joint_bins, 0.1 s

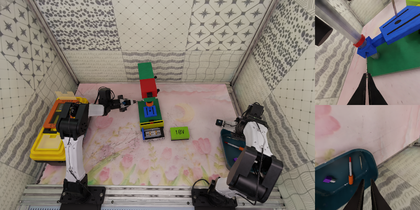R joints -28 82 56 -40 -3 -97, 294 -449 119, 38 -15 -91, 85 -32 41, 15. L joints -6 130 77 19 54 71, 511 118 77, 41 -86 -31, -76 -13 -64, 5. Camera -120 -50 883, 60 2 -80, 2 -100 0

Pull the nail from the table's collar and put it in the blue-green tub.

131 127 129 122 124 130 44 128 128 128 128 128 128 0
